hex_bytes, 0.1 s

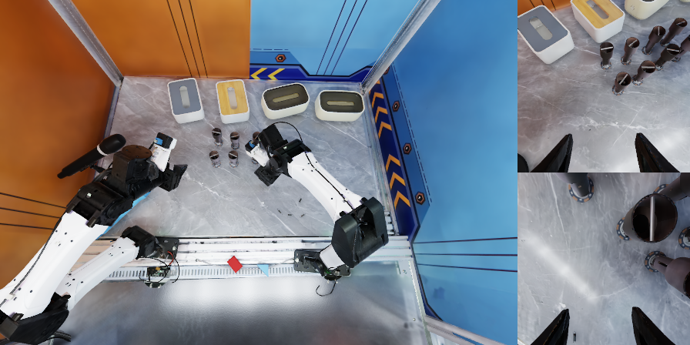R 69 747 267, -18 97 13, 65 2 76, 59. L -220 634 248, 30 71 64, 91 -1 -42, 60. Camera 849, 5 94 33, 100 -5 0

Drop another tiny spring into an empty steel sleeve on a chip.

6CD7858647F775A8295C28008008008008008005A6
